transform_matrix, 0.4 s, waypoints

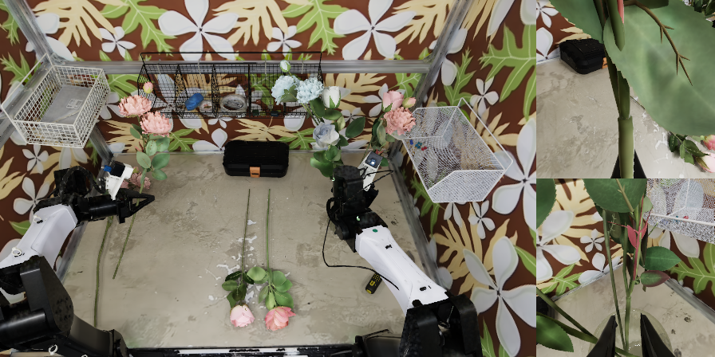R 410 -319 261, 82 -47 -32, -53 -84 -14, 23. L 375 259 222, 45 -81 -36, -75 -57 34, 0. Camera -97 -56 899, 62 -1 -78, -2 -100 0
right matrix: 0.208 -0.531 0.822 0.410 -0.284 -0.836 -0.469 -0.319 0.936 -0.136 -0.325 0.261; gripper: 0.023
left matrix: 0.487 -0.746 0.454 0.375 -0.113 -0.570 -0.814 0.259 0.866 0.345 -0.362 0.222; gripper: 0.000

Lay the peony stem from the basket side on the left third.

right matrix: 0.207 -0.532 0.821 0.410 -0.284 -0.836 -0.470 -0.319 0.936 -0.136 -0.324 0.261
left matrix: 0.652 -0.611 0.449 0.373 -0.039 -0.619 -0.785 0.270 0.757 0.494 -0.427 0.191
